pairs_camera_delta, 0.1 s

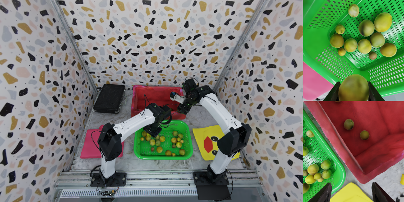R 198 46 826, -19 37 91, 54 -74 41, 60. L -7 204 786, -14 61 78, 77 56 -29, 41. Camera 891, 2 -64 -77

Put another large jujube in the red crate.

R: position x=+1 y=+37 z=-9 rotation rx=-4.2 ry=-2.4 rz=-7.4 grip=+1 | L: position x=-10 y=-39 z=-19 rotation rx=+4.3 ry=+1.4 rz=-4.0 grip=-4
